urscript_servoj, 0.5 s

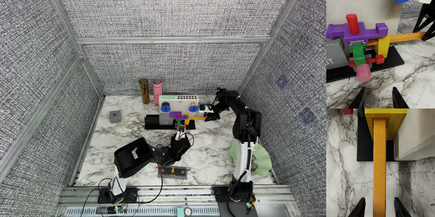R joints -2 133 115 -72 -30 -91, 451 -234 76, 1 50 -87, 100 -2 0, 39. L joints -61 113 51 34 -39 -22, 320 -56 83, 88 -30 -36, -30 -95 5, 37. Camera -118 64 887, 63 0 -78, -1 -100 -1
servoj([-0.0307, 2.3221, 1.9995, -1.2649, -0.5283, -1.5817]) # right
rq_move(148) # right
servoj([-1.0620, 1.9700, 0.8864, 0.5952, -0.6812, -0.3808]) # left
rq_move(154) # left

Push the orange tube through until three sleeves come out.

servoj([-0.0330, 2.3180, 1.9922, -1.2546, -0.5285, -1.5842]) # right
rq_move(145) # right
servoj([-0.9253, 1.8382, 1.0258, 0.0676, -0.5694, -0.8505]) # left
rq_move(152) # left
